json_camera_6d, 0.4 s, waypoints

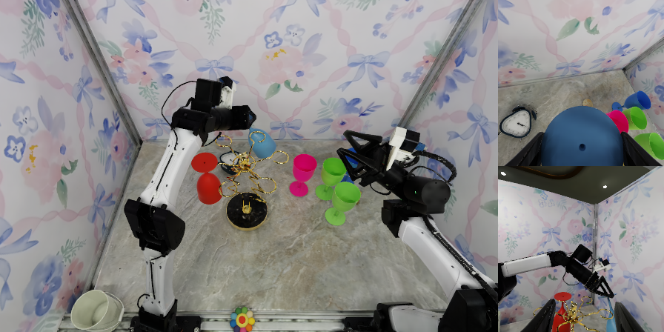R 220 -49 605, -82 -57 -7, 44 -71 56, 59. L -20 -149 833, 54 -17 83, 84 3 -54, 73. Camera 902, -1 -62 -78
{"right": {"position": [0.220, -0.049, 0.605], "rotation": [0.369, -0.427, -0.826, 0.435, -0.705, 0.559], "gripper": 0.059}, "left": {"position": [-0.020, -0.149, 0.833], "rotation": [-0.066, -0.984, -0.163, 0.842, 0.033, -0.539], "gripper": 0.073}}

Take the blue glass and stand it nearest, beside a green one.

{"right": {"position": [0.216, -0.066, 0.603], "rotation": [0.405, -0.398, -0.823, 0.468, -0.683, 0.561], "gripper": 0.060}, "left": {"position": [0.015, -0.169, 0.800], "rotation": [-0.330, -0.942, 0.063, 0.556, -0.248, -0.793], "gripper": 0.063}}
